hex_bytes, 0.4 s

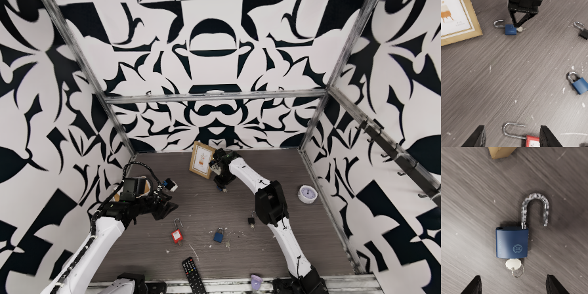R 2 814 514, -13 98 14, 74 0 67, 57. L -215 678 339, 53 72 45, 65 -1 -76, 50. Camera 877, -1 72 70, 100 2 0

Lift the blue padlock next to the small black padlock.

84D7E58E780380180265C80D8037FE7FB80D80B778
